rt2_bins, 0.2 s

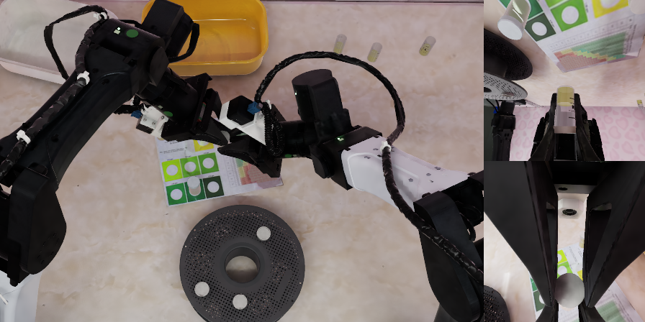R 371 -1 106, 14 88 -46, 99 -17 -2, 19. L 373 9 141, -17 -62 -76, 98 -21 -4, 21. Camera 20 -6 877, 38 -2 -92, -1 -100 2

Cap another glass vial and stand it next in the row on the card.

0 128 129 132 130 124 129 255 127 131 123 133 130 129 255
